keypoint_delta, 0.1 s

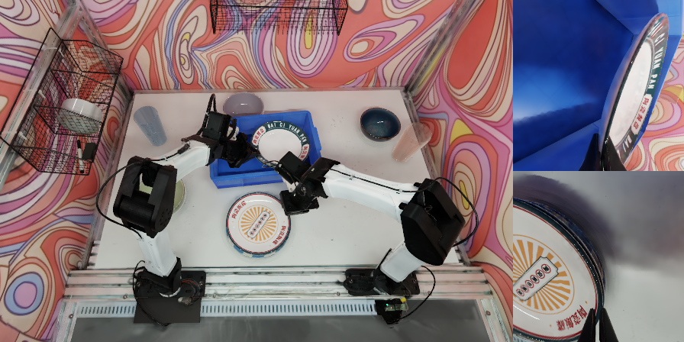R 93 829 313, -21 98 -1, 95 21 22, 3. L -11 803 503, 71 65 28, 58 -76 29, 5. Camera 896, -1 88 48, 100 1 0

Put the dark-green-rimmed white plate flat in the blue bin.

R498509495511503501503500500 L499531500490510503495502505
